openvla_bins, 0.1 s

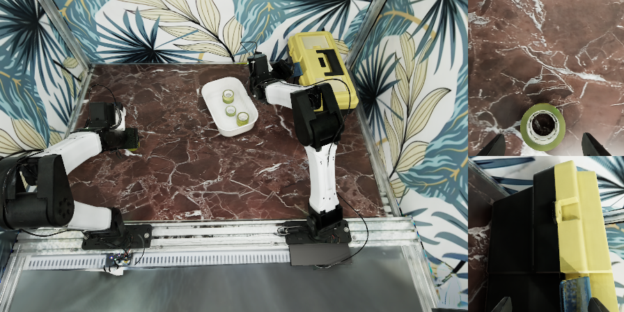R 194 -308 972, 63 -47 61, 43 -44 -79, 59. L -369 -61 916, -4 -7 100, 100 -4 4, 63. Camera 842, 1 -47 -88

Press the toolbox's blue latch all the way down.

129 131 132 128 127 128 169 128 129 131 128 128 128 182
